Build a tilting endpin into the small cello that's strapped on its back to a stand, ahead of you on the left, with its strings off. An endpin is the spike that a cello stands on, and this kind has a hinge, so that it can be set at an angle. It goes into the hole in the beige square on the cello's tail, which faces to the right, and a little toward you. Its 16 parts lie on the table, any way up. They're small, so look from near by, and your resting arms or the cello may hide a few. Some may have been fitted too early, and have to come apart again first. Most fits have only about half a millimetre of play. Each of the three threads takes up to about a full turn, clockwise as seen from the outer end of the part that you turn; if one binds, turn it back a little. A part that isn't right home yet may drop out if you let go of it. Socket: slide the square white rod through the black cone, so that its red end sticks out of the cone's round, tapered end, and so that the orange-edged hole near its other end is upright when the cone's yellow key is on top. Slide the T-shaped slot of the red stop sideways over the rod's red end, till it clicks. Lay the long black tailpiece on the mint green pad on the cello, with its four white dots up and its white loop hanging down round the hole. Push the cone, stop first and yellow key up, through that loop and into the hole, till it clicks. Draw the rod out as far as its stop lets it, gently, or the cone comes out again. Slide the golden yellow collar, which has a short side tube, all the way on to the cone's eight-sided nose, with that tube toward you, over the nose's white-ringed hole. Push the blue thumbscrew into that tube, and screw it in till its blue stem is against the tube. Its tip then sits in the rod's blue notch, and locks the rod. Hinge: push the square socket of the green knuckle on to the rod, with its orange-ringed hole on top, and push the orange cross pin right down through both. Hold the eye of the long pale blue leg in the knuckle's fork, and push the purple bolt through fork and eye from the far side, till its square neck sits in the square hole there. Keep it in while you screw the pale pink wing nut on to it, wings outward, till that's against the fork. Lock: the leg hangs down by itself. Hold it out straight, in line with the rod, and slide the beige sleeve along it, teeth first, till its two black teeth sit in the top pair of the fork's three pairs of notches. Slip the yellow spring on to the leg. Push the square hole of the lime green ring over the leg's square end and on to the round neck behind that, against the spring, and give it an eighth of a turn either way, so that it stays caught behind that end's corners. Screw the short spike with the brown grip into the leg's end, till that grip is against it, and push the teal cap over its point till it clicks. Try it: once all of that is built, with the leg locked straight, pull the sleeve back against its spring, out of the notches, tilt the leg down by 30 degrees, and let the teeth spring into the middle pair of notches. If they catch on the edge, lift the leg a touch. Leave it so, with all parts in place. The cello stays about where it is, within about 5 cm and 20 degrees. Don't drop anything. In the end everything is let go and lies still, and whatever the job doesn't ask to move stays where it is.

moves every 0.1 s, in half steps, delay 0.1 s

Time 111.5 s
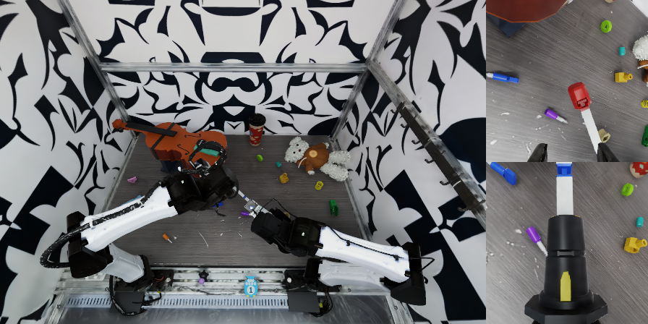C553 R525686325483572567565457563024 L486669344520575563584454529032

R566522471456472477490 L523498543545520513500
R554518494450466484490 L527502548549520517500
R534514510447458493490 L530500554553518518500
R507510531451450507490 L530498557553514518500
R485510543456444519490 L528500558551510519500
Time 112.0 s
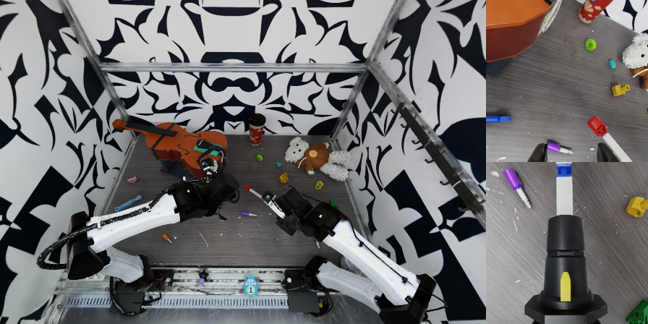C553 R542687329491587548560466573024 L489672351520561577591459510032

R471510533466446523490 L524496548543508515500
R460498539479450529490 L521504546538504515500
R453484546489456536490 L518516543535502518500
R454478566492464539490 L516524544535502521500
R460484547496472531490 L513522533526502516500
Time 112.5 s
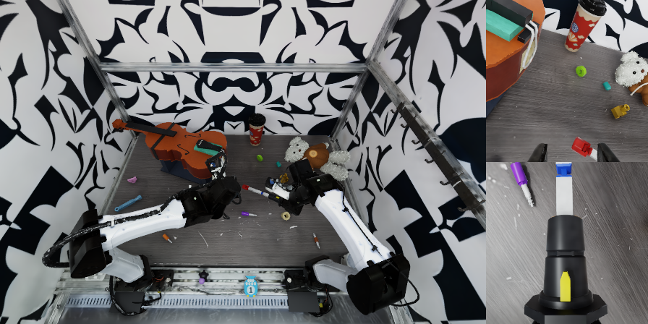C553 R543690341479594527548486586024 L492672358519544588594467496032

R457486550497474530490 L508522536526498516500
R457486553499476531490 L502520540526496516500
R457486574497478533490 L499532543531494520500
R465490554499482528490 L497530533522496517500
R459492552500482530490 L493530532523494516500
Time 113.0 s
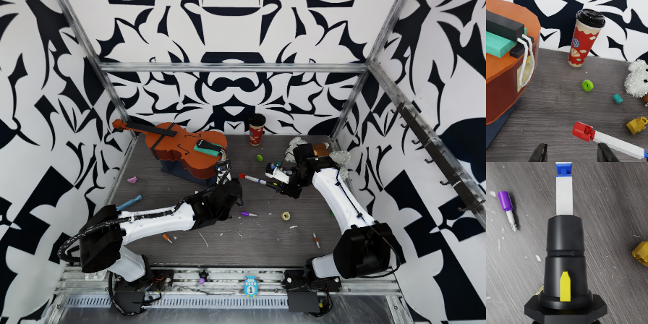C553 R542690356469592523543492590024 L493677363514533593597479493033

R454492550500482530490 L490524532525494514500
R454492560500484530490 L487530532525492517500
R458494556501486528490 L487534529521492516500
R451492537500486527490 L486528525519492515500
R446488521500486524490 L481522521519492512500
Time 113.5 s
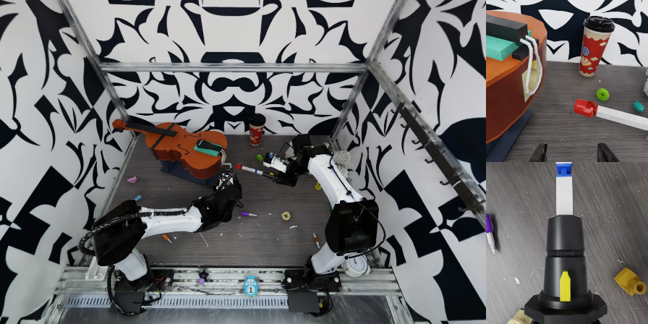C553 R539691368462590522541495591024 L491683368508523597599489494033

R443488513500488521490 L480524517516492512500
R445490507498488520490 L482524514512494511500
R446492503498490520490 L484522512510494509500
R449492503495492520490 L485522511509496508500
R452492502495492520490 L485526511508496510500
